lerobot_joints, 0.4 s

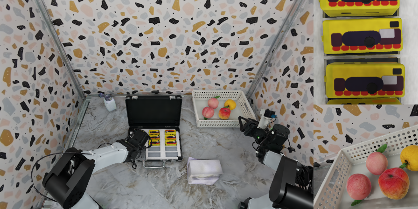R joints -27 85 34 38 -40 17, 402 -388 187, 96 23 -18, 14 -90 -42, 59. L joints -34 91 47 -24 -15 -32, 294 154 36, 44 1 -90, 1 -100 0, 60. Camera -126 47 873, 67 0 -74, 1 -100 0
{"right_j1.pos": -27.2, "right_j2.pos": 85.3, "right_j3.pos": 34.1, "right_j4.pos": 37.9, "right_j5.pos": -39.9, "right_j6.pos": 17.5, "right_grip.pos": 62, "left_j1.pos": -34.4, "left_j2.pos": 91.0, "left_j3.pos": 46.5, "left_j4.pos": -24.2, "left_j5.pos": -14.9, "left_j6.pos": -32.1, "left_grip.pos": 63}

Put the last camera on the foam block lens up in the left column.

{"right_j1.pos": -27.2, "right_j2.pos": 85.3, "right_j3.pos": 34.1, "right_j4.pos": 37.9, "right_j5.pos": -39.9, "right_j6.pos": 17.5, "right_grip.pos": 63, "left_j1.pos": -34.5, "left_j2.pos": 92.5, "left_j3.pos": 46.9, "left_j4.pos": -24.7, "left_j5.pos": -15.1, "left_j6.pos": -32.2, "left_grip.pos": 50}
